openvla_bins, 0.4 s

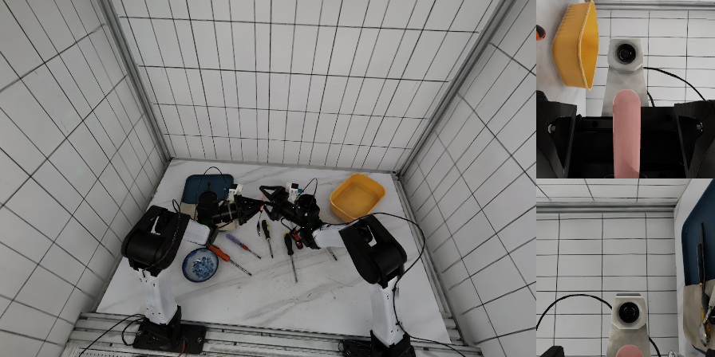R -17 64 878, -81 -43 40, 0 69 73, 80. L -25 93 849, 95 -21 22, 2 -69 -73, 11. Camera 857, 2 -67 -74

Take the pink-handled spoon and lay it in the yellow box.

127 128 128 128 126 127 209 131 128 128 128 128 128 0
